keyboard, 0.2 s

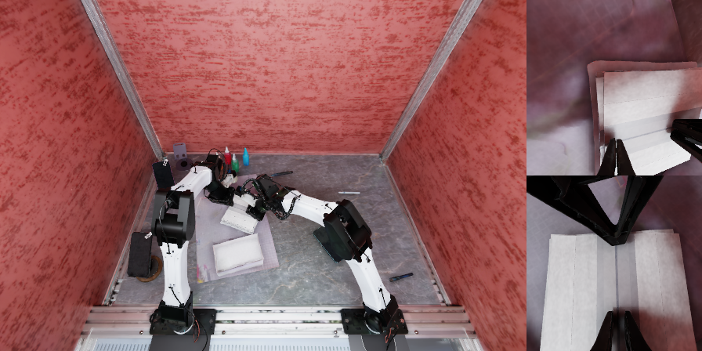R -49 850 506, -55 80 23, 39 0 92, 8. L -126 847 539, 38 92 3, 87 -35 -35, 3. Camera 891, 1 77 63, 100 -1 0

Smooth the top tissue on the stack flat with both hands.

R> d4 r34 s2 z17 L> a13 r36 w7 z25
